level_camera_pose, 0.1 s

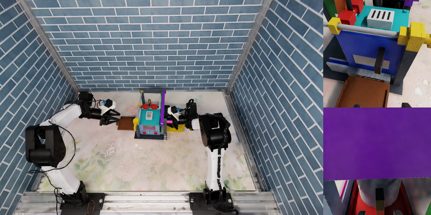R -2 782 531, -99 13 6, 7 1 100, 28. L -255 706 503, 86 48 15, 17 -1 -99, 40. Camera 875, -1 78 63, 100 2 0
R499695383401513506507501600028 L436676376586548515517499401040

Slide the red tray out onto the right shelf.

R497696383400507505505500600029 L436676376586548515517499401041
